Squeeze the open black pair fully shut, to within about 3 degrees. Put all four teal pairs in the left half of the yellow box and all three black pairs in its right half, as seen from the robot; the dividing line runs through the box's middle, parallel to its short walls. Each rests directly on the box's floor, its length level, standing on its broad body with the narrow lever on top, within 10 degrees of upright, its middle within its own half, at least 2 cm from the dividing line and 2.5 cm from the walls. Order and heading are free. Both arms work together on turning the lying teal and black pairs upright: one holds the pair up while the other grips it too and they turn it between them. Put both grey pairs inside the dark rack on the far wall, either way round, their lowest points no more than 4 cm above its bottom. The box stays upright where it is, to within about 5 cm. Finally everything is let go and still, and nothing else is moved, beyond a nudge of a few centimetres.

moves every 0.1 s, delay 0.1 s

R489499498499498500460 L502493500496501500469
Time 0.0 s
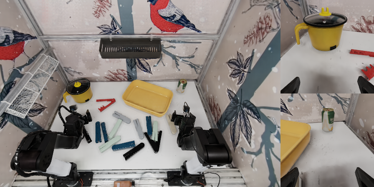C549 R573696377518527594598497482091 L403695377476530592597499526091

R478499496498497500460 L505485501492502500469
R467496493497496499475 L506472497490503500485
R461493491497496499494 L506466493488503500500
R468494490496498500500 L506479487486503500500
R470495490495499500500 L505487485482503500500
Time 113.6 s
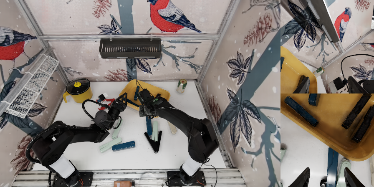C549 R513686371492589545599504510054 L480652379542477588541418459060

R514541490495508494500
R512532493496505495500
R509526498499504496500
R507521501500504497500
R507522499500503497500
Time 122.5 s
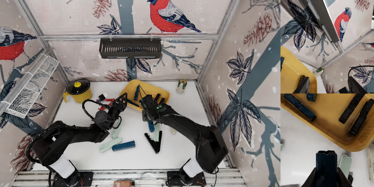C549 R515682368488585552599505514029 L480652379542477588541418459060

R477435542515486508490
R472437546516486509490
R469443549515485508490
R464448550515485508490
R460448551515484509490
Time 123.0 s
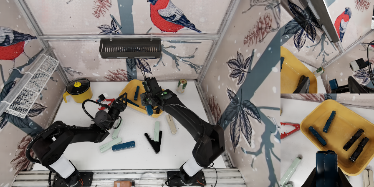C549 R510661382475575562596510527029 L480652379542477588541418459060

R452449548516484509490
R445450546517484510490
R445460536516486509490
R450470527514488508490
R454476518512490507490
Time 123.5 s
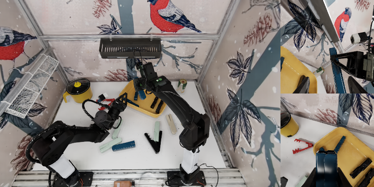C549 R497648399461564566590512542029 L480652379542477588541418459060

R457476514512491507490
R467476512511493507490
R470478511510495507490
R471479510509496507490
R469480509509496507490
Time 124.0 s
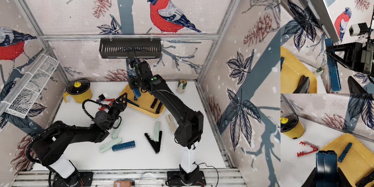C549 R489646401456561566587512548029 L480652379542477588541418459060

R470482508509496507490
R472483508508497506490
R473482509508497507490
R473481510508498507490
R475483509508498506490
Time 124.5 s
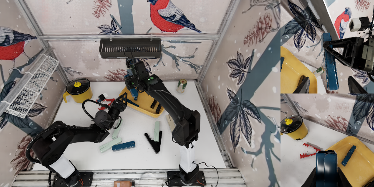C549 R484646401453559566585512551029 L480652379542477588541418459060

R478483509508498506490
R481483508508499506490
R484483509508499506490
R484483509507499506490
R484483509507499506490
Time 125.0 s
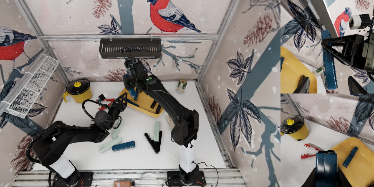C549 R482646401452558565585512552029 L480652379542477588541418459060

R484483509507499506490
R486485507507499505490
R490488505505500504490
R494491504504500503490
R498494504502501502490
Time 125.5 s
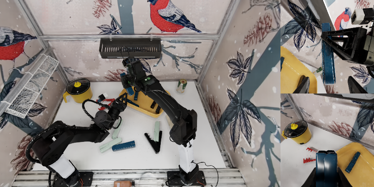C549 R478643402449553568584512553029 L480652379542477588541418459060

R500498503
hold
R501502500
R501501500
R501501499
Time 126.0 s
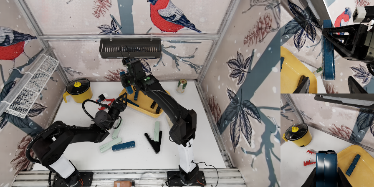C549 R478641403449551569584512553029 L480652379542477588541418459060

R501501499
R501502499
R501502499
R501502499
R501502499
R501502499
R501502499 L506497513
R501502499 L512493526
R501502499 L516492534
L515497535
L510504523497500502500
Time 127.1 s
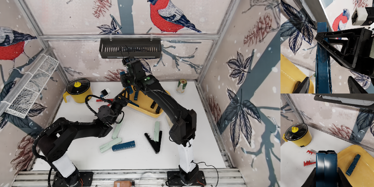C549 R478641403449551569584513553029 L484647386541474587540419457060

L506507514497500502500
L501506507
L499505506
L499506505498499501484
L499506505498499500484
